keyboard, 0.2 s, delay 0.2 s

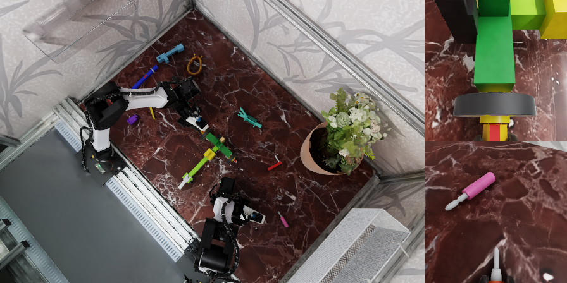R 174 1153 -58, 81 50 -30, -34 0 -94, 11. L -50 1131 299, 54 68 -51, -68 0 -73, 17. Camera 1166, 0 98 21, 100 0 0

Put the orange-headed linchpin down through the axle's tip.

R> r8 x11 L> x17
